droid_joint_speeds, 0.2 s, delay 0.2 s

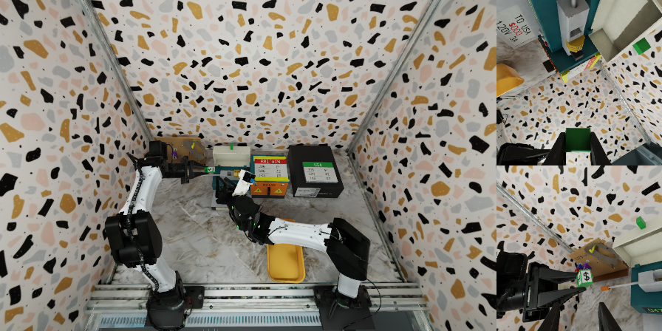R joints 63 108 72 37 36 45, 333 139 286, 89 46 2, 34 -61 -72, 36. L joints 8 100 88 -52 62 -85, 402 216 254, 34 -84 -42, 86 9 51, 22. Camera -100 59 905, 63 -2 -78, -1 -100 2

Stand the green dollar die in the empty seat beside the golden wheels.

[-0.04, 0.09, 0.13, -0.05, -0.03, 0.00, 0.62, -0.03, -0.03, -0.05, 0.06, 0.12, -0.28, 0.83]
